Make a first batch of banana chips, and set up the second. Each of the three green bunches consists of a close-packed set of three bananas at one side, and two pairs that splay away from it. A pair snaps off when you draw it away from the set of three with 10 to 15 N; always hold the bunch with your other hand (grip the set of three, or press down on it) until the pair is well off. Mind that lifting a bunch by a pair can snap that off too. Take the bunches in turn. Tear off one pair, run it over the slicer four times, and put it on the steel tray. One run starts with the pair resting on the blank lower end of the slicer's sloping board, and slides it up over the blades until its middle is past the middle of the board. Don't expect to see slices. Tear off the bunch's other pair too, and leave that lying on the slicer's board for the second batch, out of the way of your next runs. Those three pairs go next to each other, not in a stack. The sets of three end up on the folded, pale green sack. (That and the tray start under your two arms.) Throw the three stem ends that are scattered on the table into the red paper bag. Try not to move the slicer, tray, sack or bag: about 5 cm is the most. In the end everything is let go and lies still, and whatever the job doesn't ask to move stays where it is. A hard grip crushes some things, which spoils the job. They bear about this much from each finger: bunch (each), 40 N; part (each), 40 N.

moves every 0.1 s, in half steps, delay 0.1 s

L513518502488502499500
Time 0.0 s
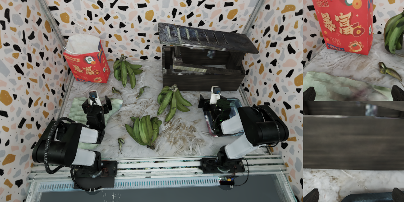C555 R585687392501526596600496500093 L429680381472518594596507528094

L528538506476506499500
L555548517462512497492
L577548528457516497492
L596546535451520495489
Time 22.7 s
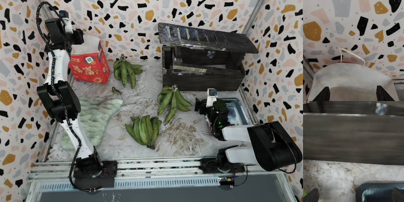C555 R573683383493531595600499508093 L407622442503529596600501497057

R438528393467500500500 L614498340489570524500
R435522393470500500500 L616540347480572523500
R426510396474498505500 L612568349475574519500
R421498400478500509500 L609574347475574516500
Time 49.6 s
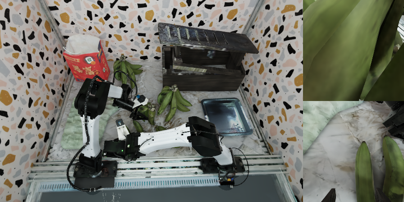C555 R471691330475574563593501537051 L501700366590534473476485404061

R521502526534504485500 L502496501
R523506523532504484500 L502496501
R524508521530504483500 L502496501
R524508521529504485500 L502494501
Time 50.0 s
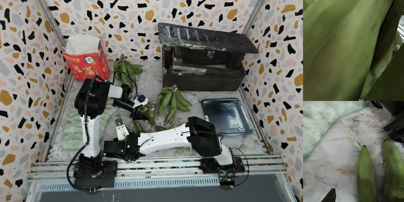C555 R470691331475571565593499537051 L501700366590534473476485404061

R521502521525504487500 L502496501
R517490523522506491500 L502496501
R511482521518506496500 L502496501
R507482518514504498500 L502496501
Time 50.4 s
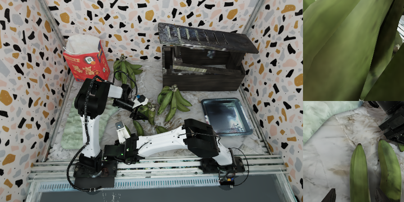C555 R473693332479568570593491536051 L501700366590534473476485404061

R502486511510504500500 L502496501
R500490507 L502496501
R498494503 L502496501
R496496499 L502496501
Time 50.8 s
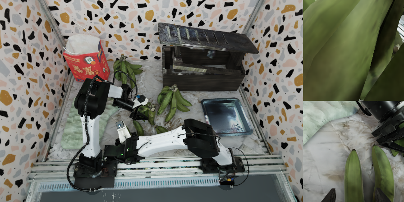C555 R474692333481565574593488535051 L501700366590534473476485404061

R494496498 L502496501
R494498498 L502496501
R497498498 L502496501
L502496501
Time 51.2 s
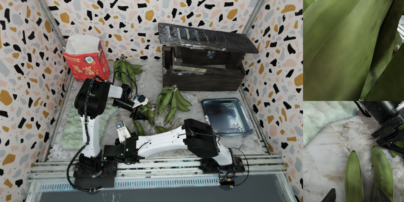C555 R473691333481564574593488534051 L501700366590534473476485404061

L502496501
L502496501
R492522504494498501500 L500496500
R487542510492496501500
R488568519491496498500
R492588524491496496500
R505588524493498492500
